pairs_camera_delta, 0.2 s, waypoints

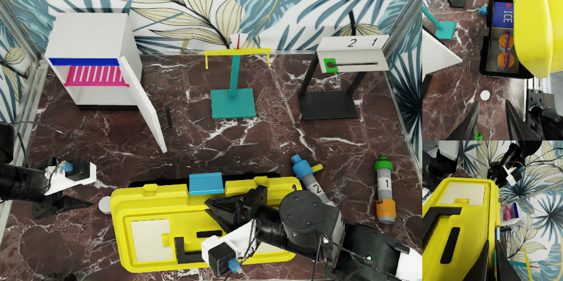R 3 116 569, -85 -17 50, -6 -91 -42, 12. L -250 107 651, 63 26 73, 16 88 -45, 42. Camera 843, 0 -45 -89

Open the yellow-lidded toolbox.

R: position x=+5 y=+29 z=-27 rotation rx=+12.6 ry=-2.4 rz=+0.7 grip=-12 | L: position x=+0 y=+0 z=+0 grip=+1
